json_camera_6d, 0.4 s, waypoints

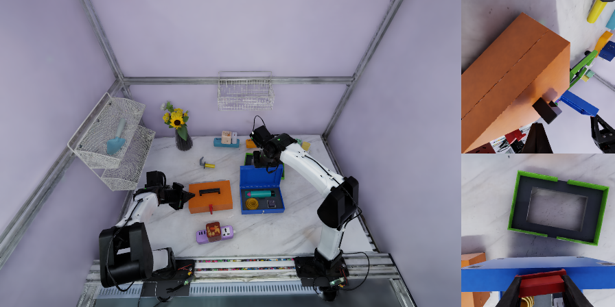R 144 42 853, -2 26 97, 100 -3 3, 41. L -175 187 849, 66 11 75, 21 -98 -4, 0. Camera 874, 0 -64 -77
{"right": {"position": [0.144, 0.042, 0.853], "rotation": [-0.039, -0.965, 0.261, 0.999, -0.034, 0.027], "gripper": 0.041}, "left": {"position": [-0.175, 0.187, 0.849], "rotation": [-0.723, -0.186, 0.666, 0.214, -0.976, -0.040], "gripper": 0.000}}

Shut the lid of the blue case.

{"right": {"position": [0.149, 0.109, 0.800], "rotation": [-0.040, -0.965, 0.260, 0.999, -0.035, 0.026], "gripper": 0.039}, "left": {"position": [-0.175, 0.187, 0.848], "rotation": [-0.722, -0.186, 0.666, 0.214, -0.976, -0.041], "gripper": 0.000}}
